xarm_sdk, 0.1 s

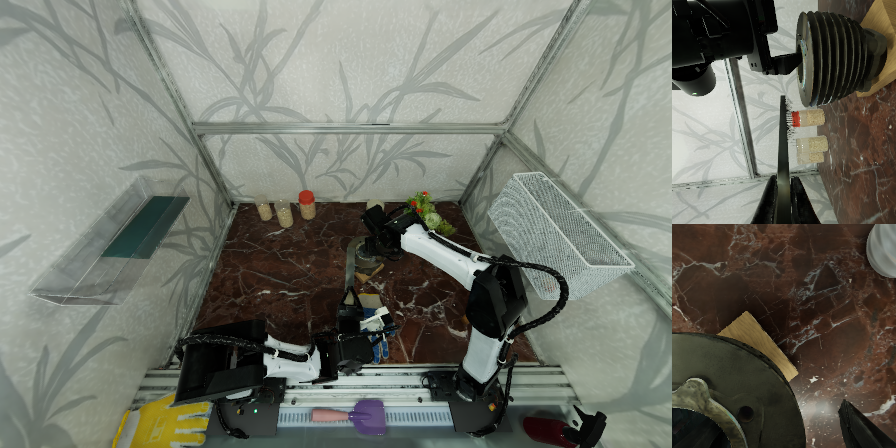R 384 -104 127, 38 -9 -92, -2 -100 9, 74. L 211 20 178, 100 -6 -6, -5 7 -100, 8. Camera -50 61 798, 64 0 -77, -1 -100 0
right.set_servo_cartesian([384.0, -103.7, 126.5, 174.4, -22.6, 1.0])
right.set_gripper_position(669)
left.set_servo_cartesian([210.8, 20.2, 177.6, -93.3, 3.9, -93.6])
left.set_gripper_position(72)

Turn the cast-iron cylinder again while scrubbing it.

right.set_servo_cartesian([356.9, -89.0, 141.3, 179.5, -22.7, -27.8])
right.set_gripper_position(668)
left.set_servo_cartesian([210.8, 20.1, 177.7, -93.2, 3.8, -93.5])
left.set_gripper_position(0)
